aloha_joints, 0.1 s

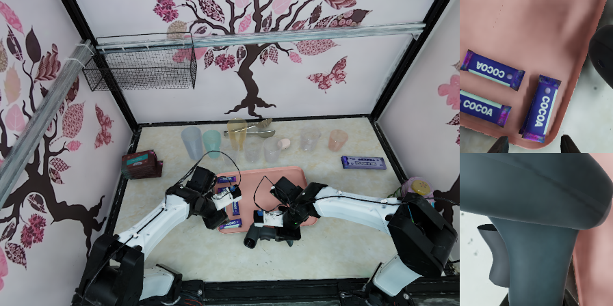R joints 48 96 57 -42 -18 -37, 174 -36 49, -13 33 -94, 99 -5 -15, 34. L joints -24 75 44 -40 22 36, 223 146 86, 14 -45 -88, -89 -45 9, 40. Camera -120 76 886, 60 5 -79, 2 -100 -5
[-0.424, 1.310, 0.769, -0.701, 0.388, 0.631, 0.45, 0.833, 1.680, 1.001, -0.728, -0.315, -0.645, 0.37]

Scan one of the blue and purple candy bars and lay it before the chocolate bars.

[-0.392, 1.280, 0.716, -0.643, 0.492, 0.784, 0.45, 0.758, 1.664, 1.015, -0.682, -0.424, -0.474, 0.00]
